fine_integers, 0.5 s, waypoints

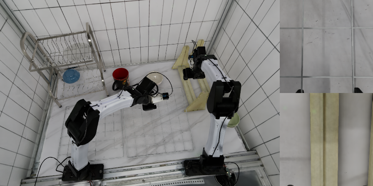R 510 -323 95, 34 1 -94, 5 -100 1, 75. L 337 -74 96, 28 -47 -84, -96 -7 -29, 52. Camera -100 0 864, 55 0 -83, -4 -100 -3
50953,-32289,9549,-30916,-784,-5447,7474,33670,-7366,9629,20404,-20478,8354,5231

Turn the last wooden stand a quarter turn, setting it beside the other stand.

50880,-32263,8850,-30993,-793,-5184,7470,33939,-7299,4308,20217,-19443,6557,1203
